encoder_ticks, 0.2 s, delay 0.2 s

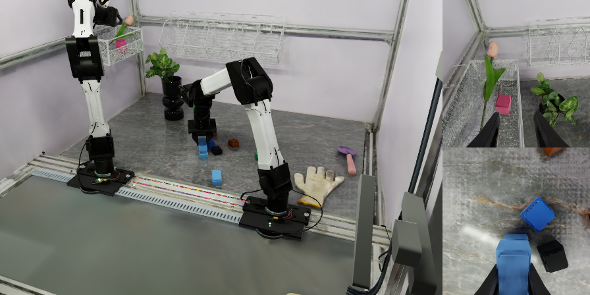R joints 57 114 84 -47 8 31, 247 37 51, 23 11 -97, 43 -90 0, 31. L joints 32 91 119 -56 30 17, 395 454 443, 91 -2 -41, -4 -100 -3, 42. Camera -901 -447 735, 82 29 -49, 33 -94 0
2699,3343,2999,1510,2136,2395,31,2415,3086,3407,1414,2387,2244,42

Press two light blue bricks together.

2699,3345,2976,1523,2134,2395,14,2370,2985,3346,1315,2279,2201,42
